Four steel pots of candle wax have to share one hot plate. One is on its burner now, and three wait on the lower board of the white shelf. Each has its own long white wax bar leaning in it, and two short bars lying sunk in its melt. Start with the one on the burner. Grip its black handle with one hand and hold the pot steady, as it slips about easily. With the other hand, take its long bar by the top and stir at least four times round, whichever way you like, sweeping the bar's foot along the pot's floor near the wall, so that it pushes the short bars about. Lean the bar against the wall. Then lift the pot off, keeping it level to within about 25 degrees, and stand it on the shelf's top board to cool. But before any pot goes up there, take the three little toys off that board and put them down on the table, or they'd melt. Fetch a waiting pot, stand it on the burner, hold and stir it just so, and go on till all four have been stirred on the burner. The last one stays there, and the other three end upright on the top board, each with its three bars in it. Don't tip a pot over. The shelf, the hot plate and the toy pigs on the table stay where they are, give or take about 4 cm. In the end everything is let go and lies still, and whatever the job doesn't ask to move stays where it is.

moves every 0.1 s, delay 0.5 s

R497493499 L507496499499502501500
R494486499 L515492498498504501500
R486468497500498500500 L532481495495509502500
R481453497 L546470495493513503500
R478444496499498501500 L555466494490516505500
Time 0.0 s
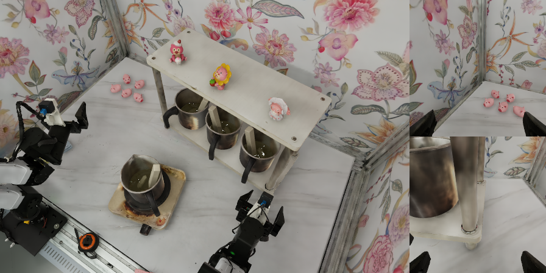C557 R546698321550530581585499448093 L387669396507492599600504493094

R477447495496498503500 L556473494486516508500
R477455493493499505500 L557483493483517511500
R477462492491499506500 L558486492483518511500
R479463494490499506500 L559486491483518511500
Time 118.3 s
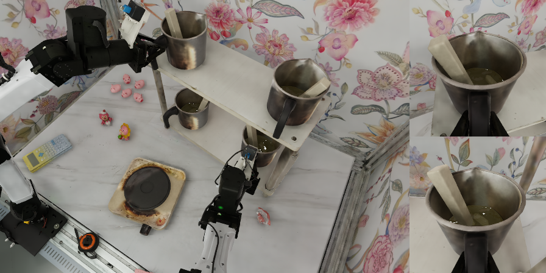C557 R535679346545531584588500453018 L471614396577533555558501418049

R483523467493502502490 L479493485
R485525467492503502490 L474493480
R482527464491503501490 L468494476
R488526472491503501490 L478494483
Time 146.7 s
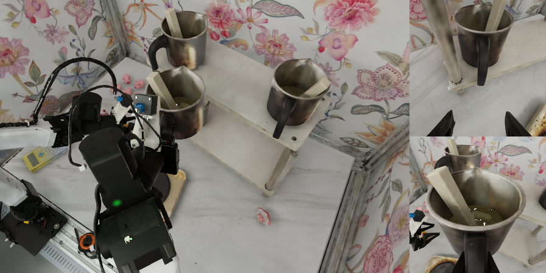C557 R481609329521535591598496479018 L449683386579548538545497411055

R506475501507504503490 L517483507506502492500
R506474501507504503490 L516482506506502492500
R507476500507503503490 L515482505506502492500
R506479499507503503490 L513481504506502493500
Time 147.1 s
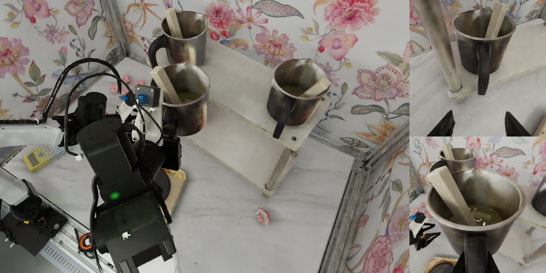C557 R483607329523536590597495477018 L452683388581544539544498410055

R506481499507503503490 L511480503506502493500
R504483499507502503490 L510480501506501494500
R504482500507502503490 L509481501505501494500
R503481500508502504490 L509482501505501494500
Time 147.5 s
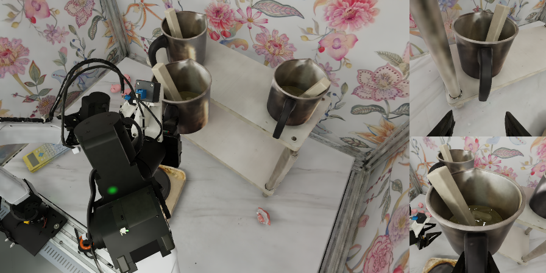C557 R483604329524537590597495476018 L454684390582543539544498410055

R503481500508502504490 L508482501505501495500
R503482500507502503490 L507484501505501495500
R503485501507502503490 L505489501503501497500
R502489502505501502490 L502494501
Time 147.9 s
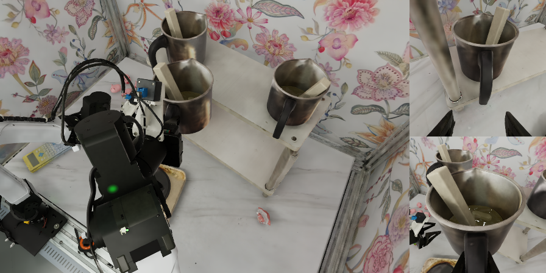C557 R484604329525537589597494475018 L455683390582542539544498410055

R500494502503500502490 L501498501
R499498501
R498499500
R498500500 L499502499
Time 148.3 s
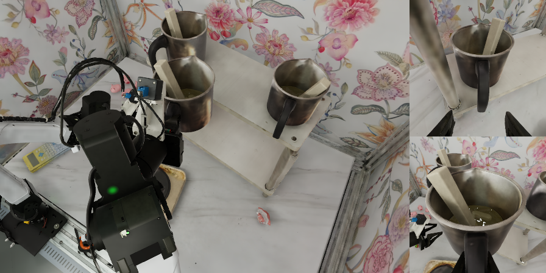C557 R484601328526534590596497474018 L457679390584537540543500410055

L499502499
L499502499
L499502499
L499502500
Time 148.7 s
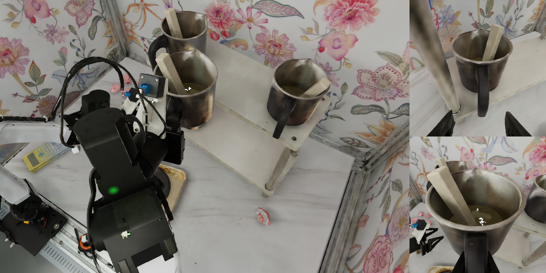C557 R485600329526532591596499473018 L457678391584535540543500410055

hold
L499502500
L500502499
hold
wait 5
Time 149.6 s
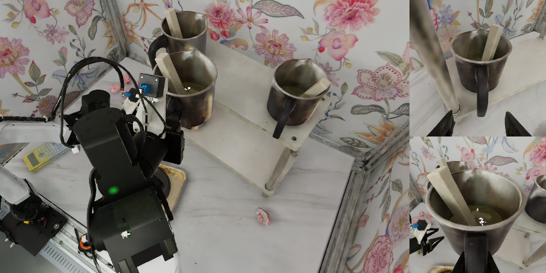C557 R485600329525532591596499473018 L457679390585536540542500409055

R504500504 L504501502500499499483
R507501508 L507502504501499499483
R516503519 L513503506501499499490
R522504529 L518501509502499498500
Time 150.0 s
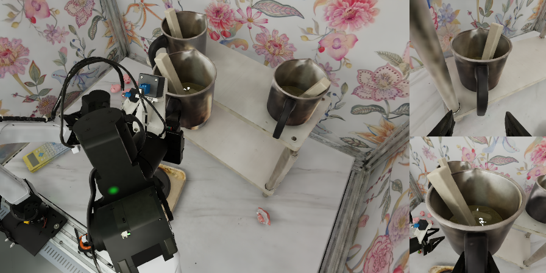C557 R484600329525532591596499474018 L457679390585536539542500409055

R517505529 L516496508503498497500
R515509534499497498490 L515495509503498496500
R514509537499496498490 L514495510503497496500
R516508541499495499490 L517496512503497496500
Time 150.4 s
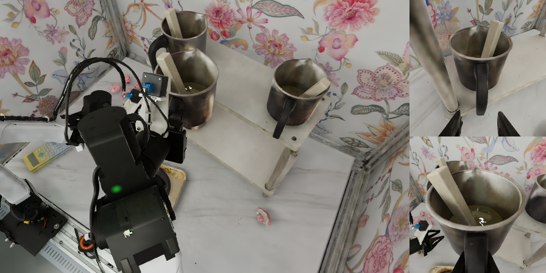C557 R487600330526532591596501473018 L459681390584538538542499409039

R521508543500496499490 L518497511503497496500
R521504543501495499490 L518497511503497496500
R520499540503495499490 L518496511503497496500
R520494539504494499490 L515496510503497496500
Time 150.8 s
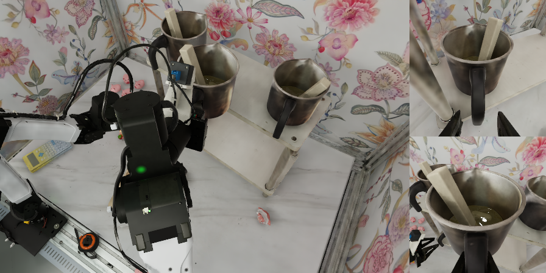C557 R496601338528533590595501470018 L463683392585537538541499409039

R520492539505495499490 L513495509503498496500
R518493536505495499490 L510495507502498496500
R512501529504495499490 L508495507502498497500
R507509522504495499490 L506495506502498497500
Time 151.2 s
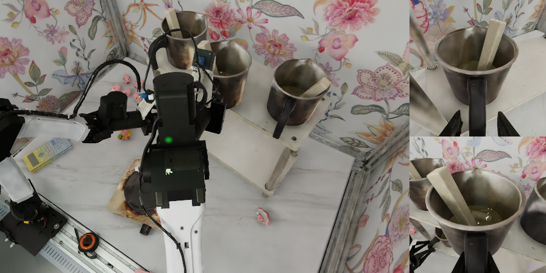C557 R506608351529538588595499469018 L469684394585536539542499409039

R500512514503495499490 L505495504502498497500
R497514510503495499490 L503496504502498498500
R496507503504496499490 L503496503502498498500
R496506497503496499490 L502496503502498498500
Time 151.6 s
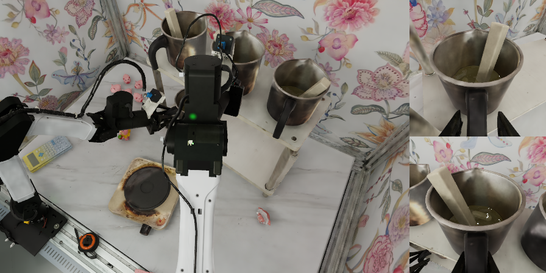C557 R514609361529537588595500469018 L472685396585535539542499409039

R496505496501497499490 L502496503502498498461
R497503496500497499490 L502496503501498498461
R497503497500497499490 L501497502501499499483
R497503496499497500490 L501497501500500499484
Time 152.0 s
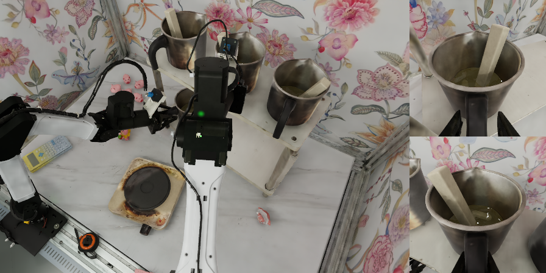C557 R515615366528535589595500470018 L473684396585534540542499409039

R497502496499497500490 L501497501500500499484
R496502495499497500490 L502492500
R497502495 L502488500
R497502496 L502485499
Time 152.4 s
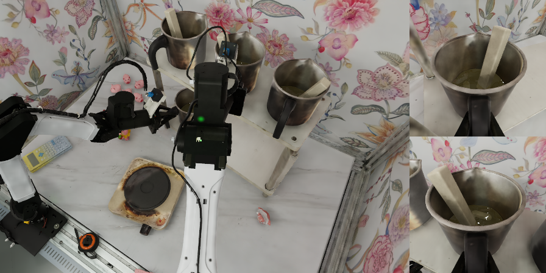C557 R515615366528533590595500470018 L473684397585533541544500410018

R498502498 L502486499
R499502499 L502483498
R499502499 L502481498
L502478497
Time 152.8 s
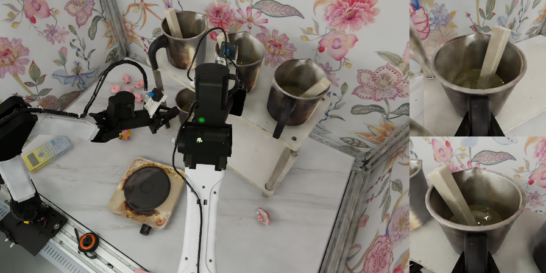C557 R515615365527533591596500471018 L473684397585533541544500410018

L501476497502501498490
R500502500 L501476497502501497490
L500476497502501497490
L500477497503501497490
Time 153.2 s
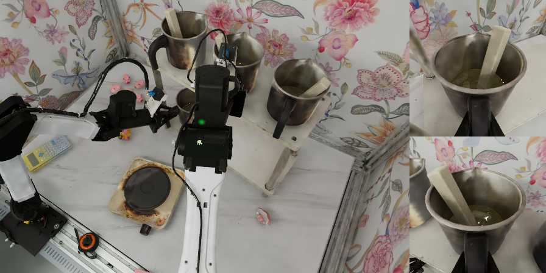C557 R514615365526533591596500472018 L474684397584535541544500410018

L499477497503501497490
L499477497503501496490
L499477497503501497490
L499477497503501496490
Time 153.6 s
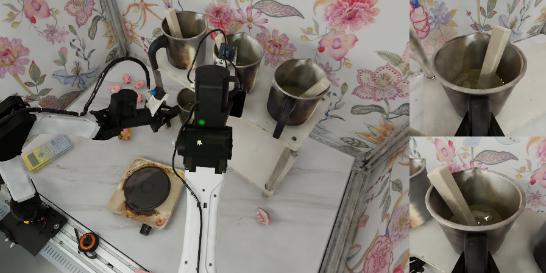C557 R514615365526533591596500473018 L474683397584536542545499411018

L500479498503501496490
L502480500504500495490
L503481501504500495490
L503481501504500495490
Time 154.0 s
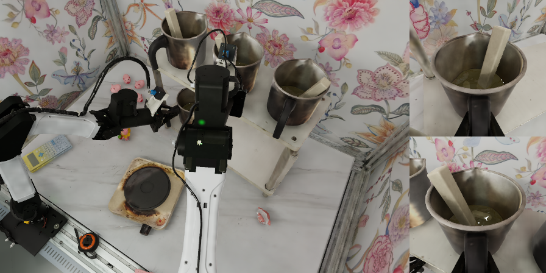C557 R514615365526533591596500473018 L474683397583536541545499411018

L503482502504500495490
L503483503504500495490
L503486503504500495490
L503488503503500496490
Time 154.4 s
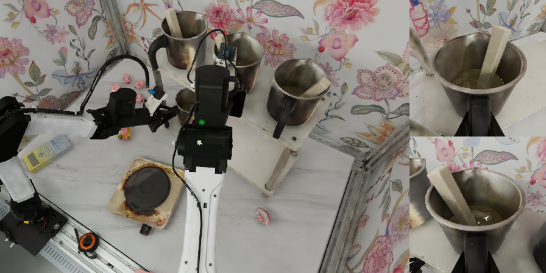C557 R514615365526533591596500473018 L473683396583538541545499410018

L502489503503500496490
L502492502502500497490
L501495502
L501497501
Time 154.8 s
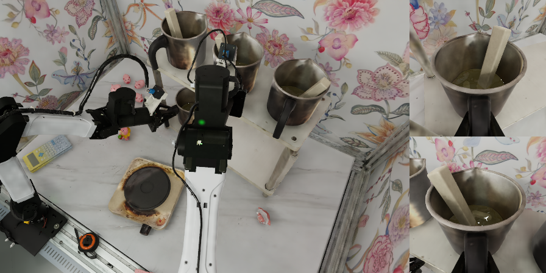C557 R514615365526533591596500473018 L474681396583537541544499410018

hold
hold
hold
hold
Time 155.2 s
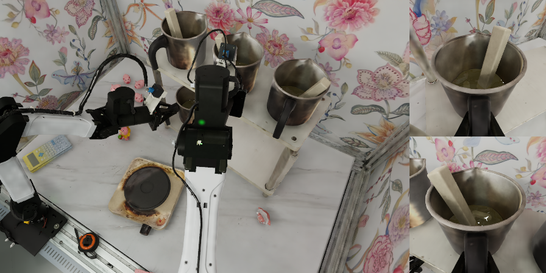C557 R514615365526533591596500473018 L474678396585533542544500410018

R500501500499500500533 L498501497
R500501500499500500533 L495501494
R500502500499500500527 L490501487
R500508501 L484502481
R497513494496500500500 L479507474
R495513486496500500500 L477510470
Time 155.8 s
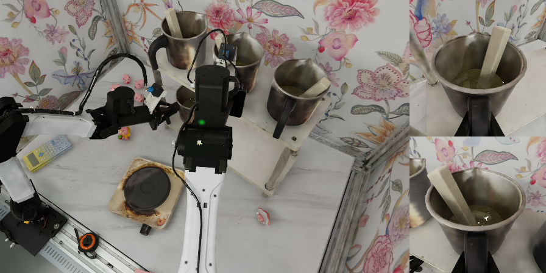C557 R514615365526533591596500473022 L474678396585532542544500410018

R491511472496500500500 L478512472498499502490
R488506463497500500500 L479513475498499503490
R486503458 L480512479499499502490
R490507470496501501500 L484512486499498502490
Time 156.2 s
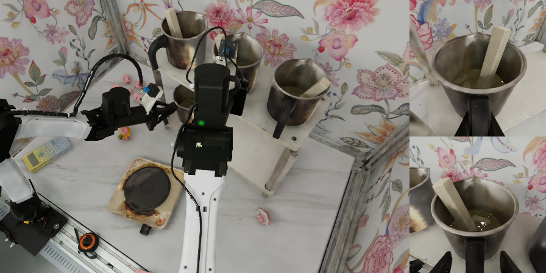C557 R514612364526530592596501473049 L471675392586530542544501410018

R490516472493499500500 L484513486498498503490
R488526472490498500500 L483514483498498503490
R484534467488496500500 L480515479498498503490
R480537471487489498500 L476517473498499503490
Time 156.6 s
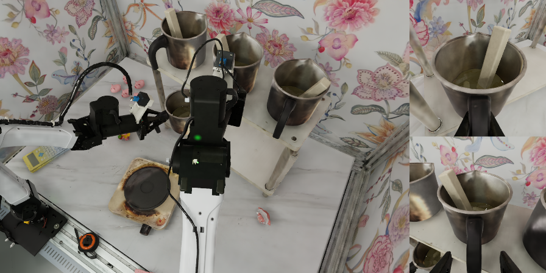C557 R511609353525528593597501474049 L465674383586530540542500409018

R478541479486483497500 L474518470498499504490
R476548488484478496500 L473520466497499504490
R474554493482474495500 L473521465497499505490
R474555494482473495500 L473525464497499506490
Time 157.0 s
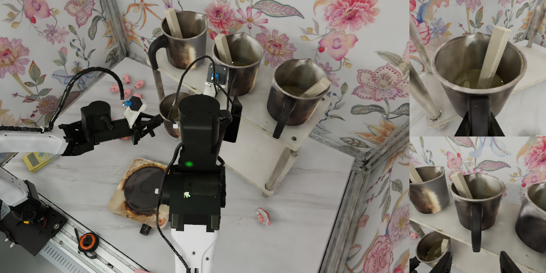C557 R507609342523528593597500476049 L461673378586529541543501410018

R472552491483472495500 L473531464496499508490
R477540493486478497500 L479534477495498509490
R477538491487478498500 L480536477495498510490
R477540490486477498500 L479538474496498510490
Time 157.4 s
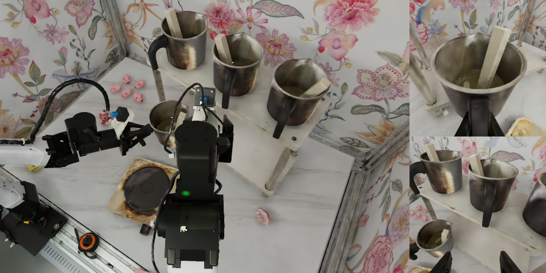C557 R502615335509534594600495493049 L454671366588525539540501409018

R481538491487482498500 L479537481496496510490
R480541490486480498500 L479536476496498510490
R478543489485478498500 L480535474497498511490
R482539490486482499500 L481535482497497511490
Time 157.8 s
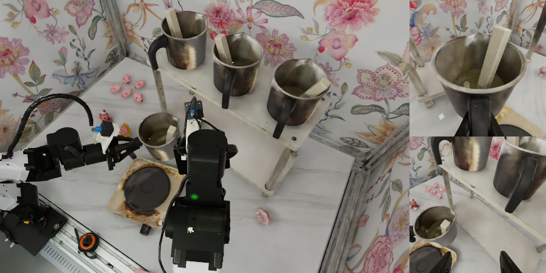C557 R496622333491542590598490515049 L449671355590524536537500407018

R480543490484480498500 L480537478498497511490
R479547489483478498500 L479540476498497512490
R483543491484482499500 L480540486499495512490
R482544488484480499500 L481542487499496513490
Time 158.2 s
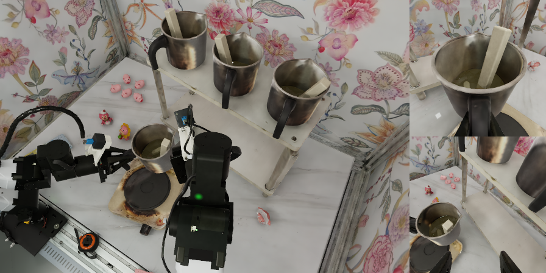C557 R492627330477548585593487533049 L444672345591523534535499406018

R479543485484478499500 L482543490500495513490
R476547483482474498500 L482546494500493513490
R474549482481473498500 L485548495501495512490
R473548480481472498500 L489548503501494512490
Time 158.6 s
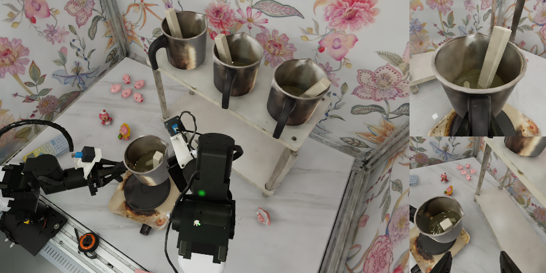C557 R487634328465556576585486550049 L440673334593523528529498404018

R472543477482471498500 L490546509502493511490
R469543479482471497500 L493538510502493509490
R468546482481472496500 L494532509502494507490
R472546491482479494500 L495525508502495505490
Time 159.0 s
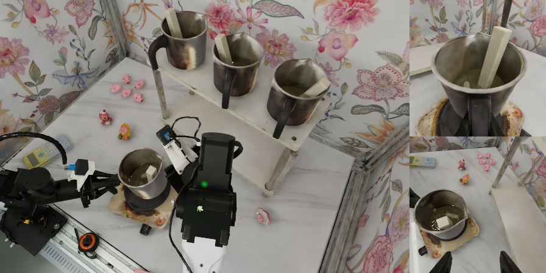C557 R483643326455564562573487567049 L437678328593525526528497404018

R479543498483486493500 L495522508502495505490
R487536502485493492500 L495521508502495506490
R492531503487496492500 L495521507502495507490
R495528501487498493500 L494523507502495508490
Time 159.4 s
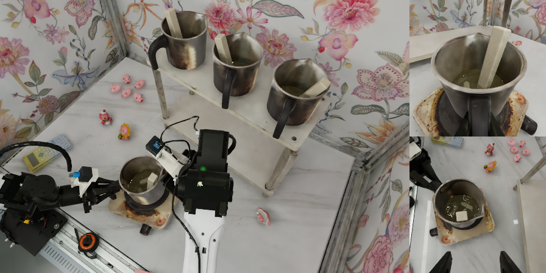C557 R476653324446574541552491585049 L436685328591529528530499405018

R497524498488499494500 L494523507502496508490
R497523497488499495500 L494521506502496507490
R497522496488500496500 L495516505501497506490
R497522496488500496500 L497508503501498503490
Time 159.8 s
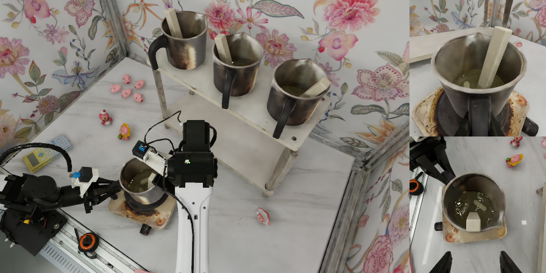C557 R470662327448580529541494591049 L436685329592527529531498405018

R497523496488500496500 L498505502
R497522496488501497500 L498505501
R497522496488501497500 L499505500
R497520494488501498500 L499505500
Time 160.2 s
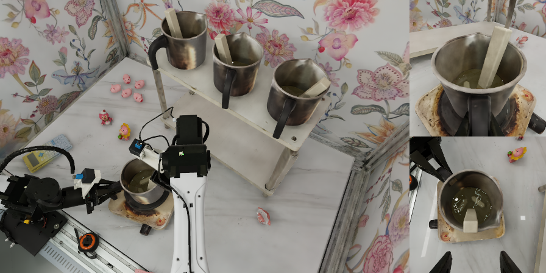C557 R470664329452583527540493592049 L435689330590531532534500406018

R498518493489501499500 L499505500
R498516492489501499500 L498505500
R498515491489501500500 L498505500
R498515491489501500500 L498505500
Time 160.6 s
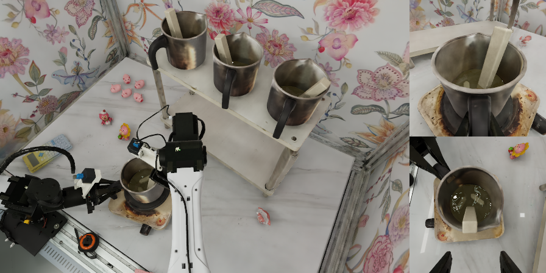C557 R469666331454585525539494592049 L435689330589531533535500406018

R498516490489501500500 L498505500
R498515490490500500500 L499505500
R498510491493500500500 L499505499
R499505493496500500500 L499504499
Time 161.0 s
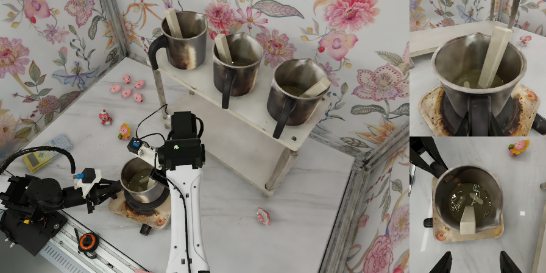C557 R469667332455586525539493592049 L435689330589531533535500406018

R499502496 L499504499
R500502498 L499504500
L499504500
L499504500
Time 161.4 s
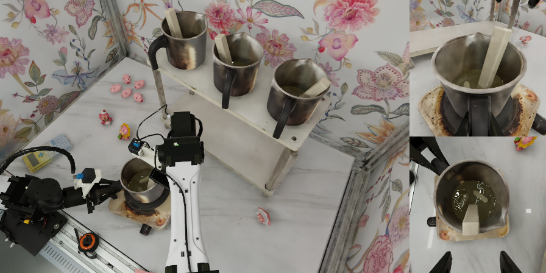C557 R469670330456588519540500592049 L435689330589531533535500406018

L499504500
R497506501 L499504500
R493511503 L499504500
R489515506501500500492 L499504499
